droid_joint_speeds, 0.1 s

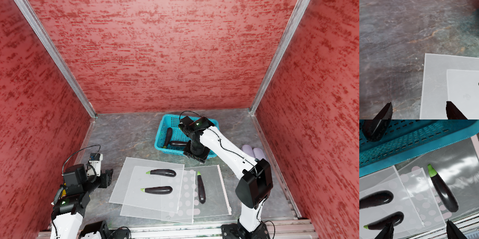R joints 34 107 102 -86 -2 63, 284 -105 175, -1 1 -100, -48 -87 -1, 54. L joints 12 41 32 -33 13 10, 251 317 155, 75 -6 -66, -8 -100 0, 56. Camera -62 -28 881, 64 -1 -77, -4 -100 -1

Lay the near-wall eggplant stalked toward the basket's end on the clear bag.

[-0.52, 0.67, 0.84, 0.05, -0.52, 0.43, 0.45, 0.00, 0.00, 0.00, 0.00, 0.00, 0.00, 0.39]
